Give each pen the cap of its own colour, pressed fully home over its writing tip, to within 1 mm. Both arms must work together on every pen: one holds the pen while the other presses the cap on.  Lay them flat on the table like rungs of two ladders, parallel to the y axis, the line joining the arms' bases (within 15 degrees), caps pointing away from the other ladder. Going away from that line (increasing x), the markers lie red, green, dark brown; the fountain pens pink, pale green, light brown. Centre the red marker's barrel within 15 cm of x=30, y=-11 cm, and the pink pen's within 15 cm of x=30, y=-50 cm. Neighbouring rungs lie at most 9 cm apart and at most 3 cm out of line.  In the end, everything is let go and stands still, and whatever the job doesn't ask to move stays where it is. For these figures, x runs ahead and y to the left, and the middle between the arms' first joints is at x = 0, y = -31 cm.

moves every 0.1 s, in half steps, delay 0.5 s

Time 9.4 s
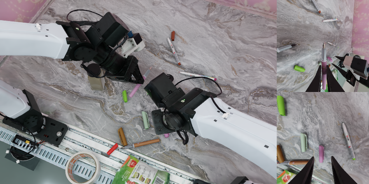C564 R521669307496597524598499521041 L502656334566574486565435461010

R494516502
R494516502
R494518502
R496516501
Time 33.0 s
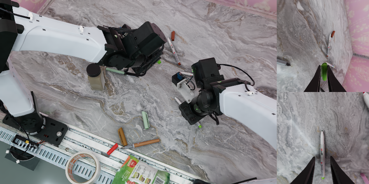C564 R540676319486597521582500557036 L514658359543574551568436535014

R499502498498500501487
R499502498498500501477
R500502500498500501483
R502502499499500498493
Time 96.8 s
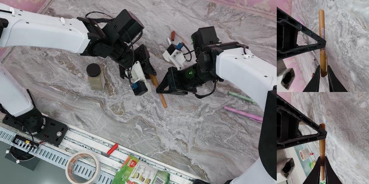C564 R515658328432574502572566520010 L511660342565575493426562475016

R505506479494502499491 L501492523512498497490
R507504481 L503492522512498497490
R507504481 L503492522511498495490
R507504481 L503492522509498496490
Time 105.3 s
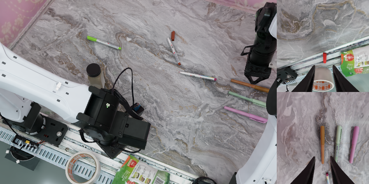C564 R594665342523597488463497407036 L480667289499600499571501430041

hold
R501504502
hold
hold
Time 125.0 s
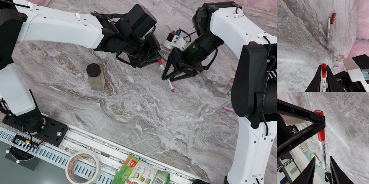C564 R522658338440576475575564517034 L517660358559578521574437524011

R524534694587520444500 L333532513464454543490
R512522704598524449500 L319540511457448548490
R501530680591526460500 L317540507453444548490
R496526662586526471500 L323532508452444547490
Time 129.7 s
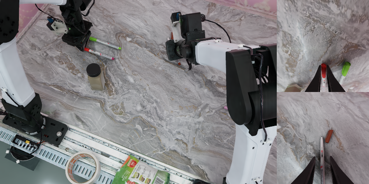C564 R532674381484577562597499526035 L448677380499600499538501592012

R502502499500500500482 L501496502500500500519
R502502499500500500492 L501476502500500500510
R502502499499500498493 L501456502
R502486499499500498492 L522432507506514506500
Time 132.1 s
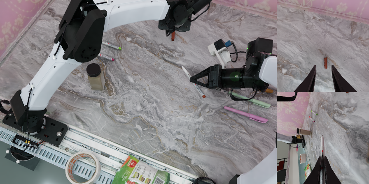C564 R541658338420554528560577524009 L531662397509581559599499487036

R498484494 L500518514507498503500
R499496496 L499518513505498504500
L498514508
L499504506
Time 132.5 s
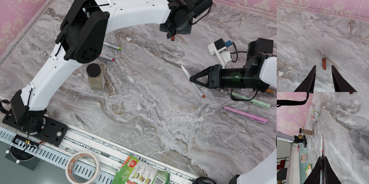C564 R540656338419551528558577526009 L532663397510580560599499485036

L501494504
L502490503
L501492502
L503492501
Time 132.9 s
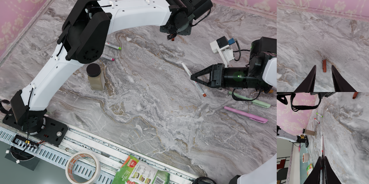C564 R540652337418548529556578528009 L532666398508579561599501486036

L503492501
L503492501
L503492501
L503492501
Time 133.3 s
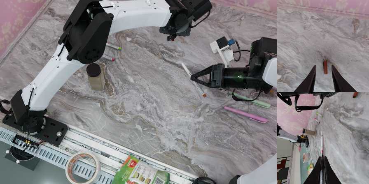C564 R540652337417548529556578528009 L532667399507578562599502486036

L503492501
L502494499
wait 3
L502516496500498500500
L504534495500496500500
L504554495
L504574495
L499582496
L497578495
L498554494
L499536496
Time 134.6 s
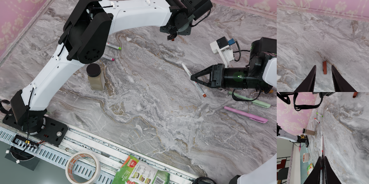C564 R540652337417548529556578528009 L532666399508578563599501486036

L499528496
L497528495
L496530493
L494530492
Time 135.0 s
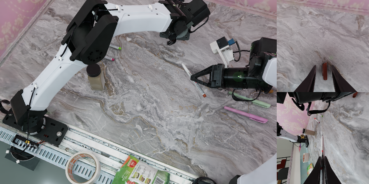C564 R540653337417548529556578528009 L532674399507578562599502487036

L493528493497496502483
L497522495497498502483
L498510497498498501472
L501500497500500500481
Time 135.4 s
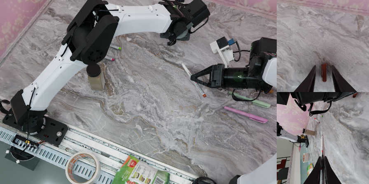C564 R540653337417548529556578528009 L533674400508577563599500487036

L501498497500500500487
L501498497500500500487
L501484497500500500487
L501468497
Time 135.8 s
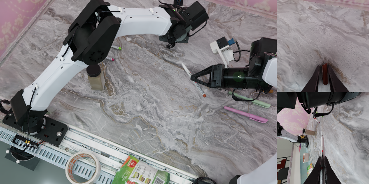C564 R540653337417548529556578528009 L532678399506578562599501489017

L502444499
L502418499
L479396483498486497490
L454386464495472496490
L417398430496454493490
L396406411499442488490
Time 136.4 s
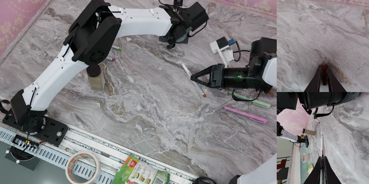C564 R540653337417548529556578528009 L531678399505578562599502489014

L379434396504436488490
L378460394508434490490
L386494403512440492490
L395516409516446494490
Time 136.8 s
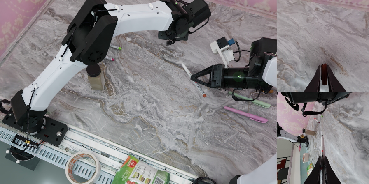C564 R540653337418548529556578528009 L528671396499580560600504496014

L427536441511466498490
L457548471507482500490
L486534497505492497490
L496526508505496497490
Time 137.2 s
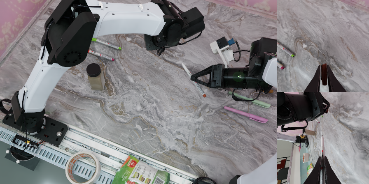C564 R540653337418548529556578528009 L512665379484580558597502524014

L498518508
L494514506
L491506504
L489502502
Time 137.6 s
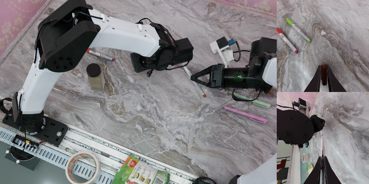C564 R540653337418548529556578528009 L501673367474578557592503538014

L488500503
L488500503
L487500502
L487500502
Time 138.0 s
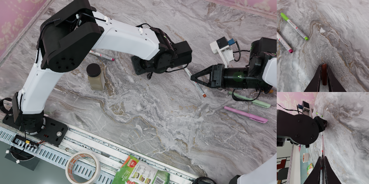C564 R540653337418548529556578528009 L502677368476578558592500539014

L487500502
L488500501
L488500501
L493500500
L496500501
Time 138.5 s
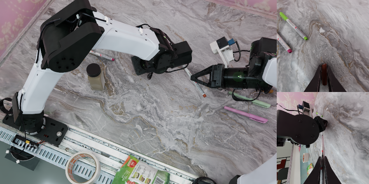C564 R540653337418548529556578528009 L502677368476578558592499539014

hold
hold
hold
L503500501500500500514
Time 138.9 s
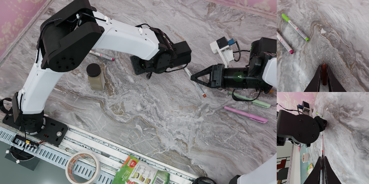C564 R540653337418548529556578528009 L501677368475577558592501539014

L502500499500500500511
L503498501499500498521
L503494501501500497512
L504474499501500497507
L504454499
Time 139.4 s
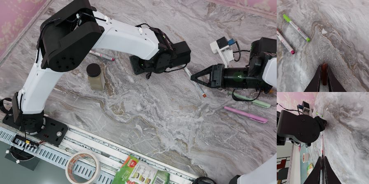C564 R540653337418548529556578528009 L500677368474577558592502539014

L506430501
L509406503501500494500
L508416502503500493500
L506434501502500492500
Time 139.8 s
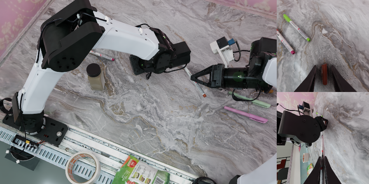C564 R540653337418548529556578528009 L500677368473577558592502539036

L502458499501500494500
L504470499501500494500
L507472500503500493500
L508472502503500491500
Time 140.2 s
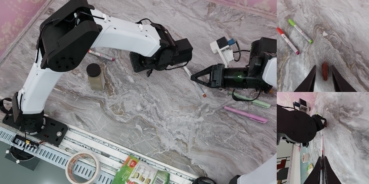C564 R540653337418548529556578528009 L500672368472577557592505540036

L509474503503500491500
L508478502502500492500
L508488502
L504498499
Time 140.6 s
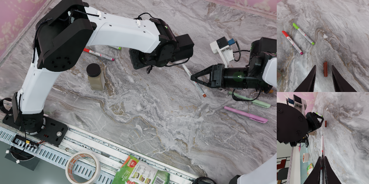C564 R540653337418548529556578528009 L499668368471577557592506540036

L502504499
L499506498
L499506498
L499506498
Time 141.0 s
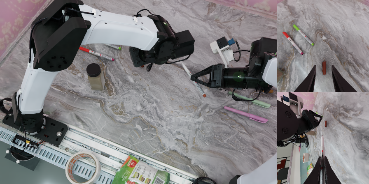C564 R540653337418548529556578528009 L500665368474577558592502540036

L499506498
L499506498
L499506498
L499506498
L499506498
L499504498
L499504498
L499504498
L499504498
L499504498
L499504498
L502512489478502496500
L504520478454502490500
L508518480438502476500
L514510486431504465500
L512518492446502469500
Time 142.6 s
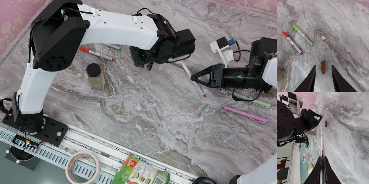C564 R540653337418548529556578528009 L501665368474578558592501540036

L509522496466502475500
L516530494483504482500
L518540491492506488500
L517536493499506491500
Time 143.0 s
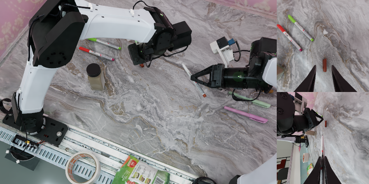C564 R540653337418548529556578528009 L499668367478589540591504541036

L516534499500506493500
L512526499499504496500
L512518499
L508516497
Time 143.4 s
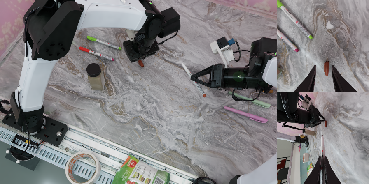C564 R540653337418548529556578528009 L498673368485596522590504543036

L505516497
L504514495
L502512496
L501508497500502500483
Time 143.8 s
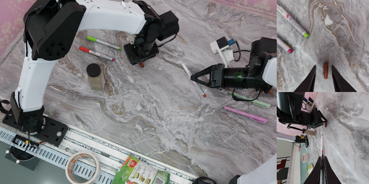C564 R540653337418548529556578528009 L499676368488597522591501542036

L502504499500502500483
L499502496500502500472
L499502496500500500480
L499502496500500500487
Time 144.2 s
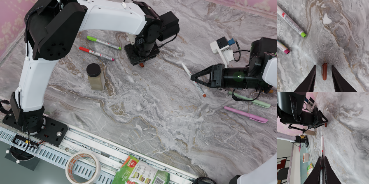C564 R540653337418548529556578528009 L500677368489597522591501542036

L499502496500500500487
L499488496500500500487
L499474496
L499448496
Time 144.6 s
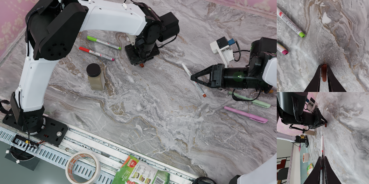C564 R540653337418548529556578528009 L500678368489597522591501541014

L499422496
R493506514502502499493 L528394520511498481490
R487512528 L557374546523496458490
R470520549 L587370562536490432490
R453526563 L613374571545488412490
R449518561 L608408553542486416490
R457506555504498499493 L595438530535486426490
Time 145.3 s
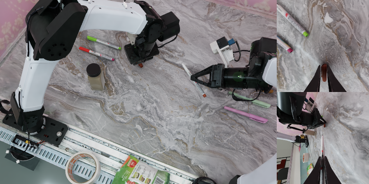C564 R540653337418548529556578528009 L499677367487597521591504541014

R480498538 L575462500520490451490
R490496524 L558466478513496469490
R494500509 L543456485510496479490
R492502503 L524458500509494484490
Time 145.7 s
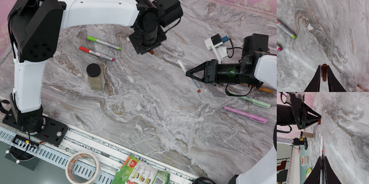C564 R536656343418549529556579526009 L510663373512593534588474540014

R492502503 L512458514508492487490
R492502503 L508458519508492487490
R493502500 L508458519508492487490
R496502501 L507460517508494487490
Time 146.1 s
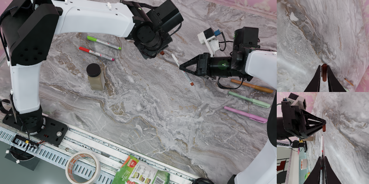C564 R533656349418548530556578527009 L518663370527587540581457539014

L506466516508494490490
L503478512506496494490
L502492506
hold
